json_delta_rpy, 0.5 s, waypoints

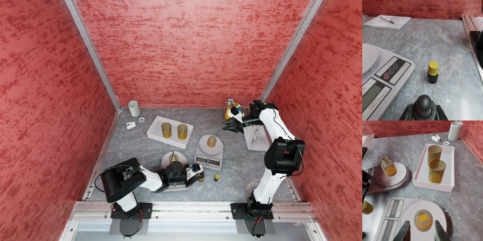R 368 -185 238, 9 88 -46, 99 -11 0, 25. L 158 -52 79, 20 -92 -34, -98 -20 -3, 22. Camera -129 55 872, 65 0 -76, 0 -100 0

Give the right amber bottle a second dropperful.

{"right": {"position": {"x": 0.0, "y": 0.1, "z": -0.2}, "rotation": {"roll": -0.1, "pitch": 0.0, "yaw": -0.1}}, "left": {"position": {"x": 0.0, "y": -0.1, "z": -1.2}, "rotation": {"roll": 0.5, "pitch": 0.5, "yaw": 0.0}, "grip": 0.41}}
